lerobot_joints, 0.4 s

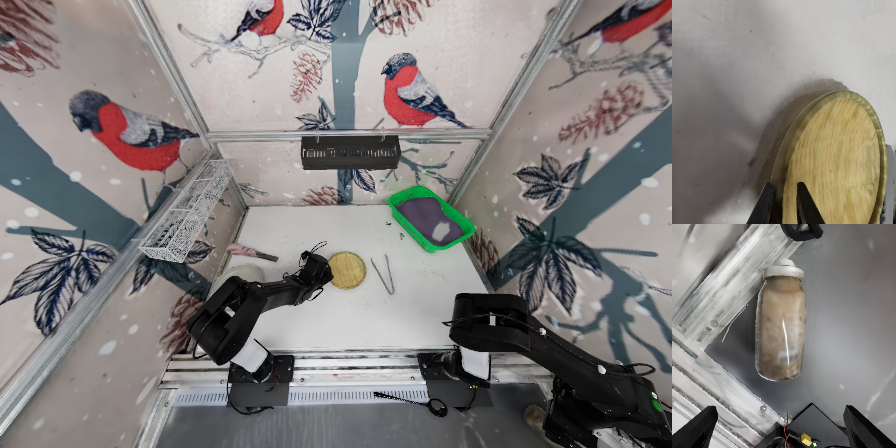R joints -120 62 47 -62 4 16, -111 -475 113, -18 -16 -97, -69 72 1, 94. L joints -34 94 36 9 -3 -61, 320 102 30, 58 -32 -75, 29 -78 56, 19. Camera -52 63 795, 64 0 -77, -1 -100 -1
{"right_j1.pos": -119.8, "right_j2.pos": 61.8, "right_j3.pos": 46.8, "right_j4.pos": -61.5, "right_j5.pos": 4.1, "right_j6.pos": 15.8, "right_grip.pos": 99, "left_j1.pos": -33.8, "left_j2.pos": 93.8, "left_j3.pos": 36.1, "left_j4.pos": 9.5, "left_j5.pos": -2.9, "left_j6.pos": -60.8, "left_grip.pos": 20}

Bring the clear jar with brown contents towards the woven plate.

{"right_j1.pos": -121.6, "right_j2.pos": 64.6, "right_j3.pos": 48.3, "right_j4.pos": -59.8, "right_j5.pos": 3.7, "right_j6.pos": 15.1, "right_grip.pos": 100, "left_j1.pos": -33.8, "left_j2.pos": 93.8, "left_j3.pos": 36.1, "left_j4.pos": 9.5, "left_j5.pos": -2.8, "left_j6.pos": -60.8, "left_grip.pos": 21}
